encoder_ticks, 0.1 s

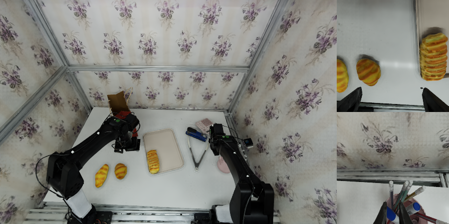R joints -1 83 63 -54 53 82, 285 -434 183, 18 -80 -58, -98 -9 -18, 17. L joints -29 102 92 -76 2 -31, 297 140 145, 4 -4 -100, 7 -100 4, 79. Camera -87 -67 873, 68 0 -73, 1 -100 1
2037,2996,2764,1436,2656,2985,17,1723,3208,3089,1182,2065,1690,79

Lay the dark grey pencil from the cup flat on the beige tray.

2013,2990,2742,1497,2645,2931,17,1654,3283,3175,1146,2058,1566,80
